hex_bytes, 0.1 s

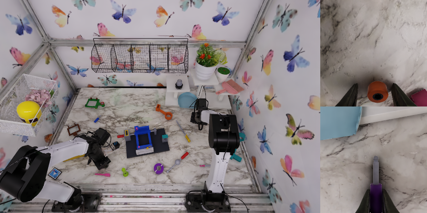R 258 866 598, 13 87 48, 97 0 -25, 15. L -297 864 313, 2 100 2, 66 0 -75, 53. Camera 881, 1 77 63, 100 -1 0

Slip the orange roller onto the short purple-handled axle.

800800800800800800FFF7F87FF7FF80080080074E
